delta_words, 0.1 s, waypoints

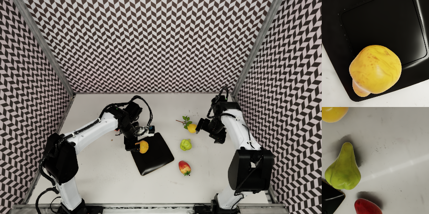R 222 743 424, -16 98 7, 87 18 -46, 91. L -123 774 414, 25 97 2, 13 -1 -99, 92. Camera 886, 0 77 64, 100 0 0

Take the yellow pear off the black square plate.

R right 0 tipaway 0 open 1 L right 7 down 26 away 1 cw 5
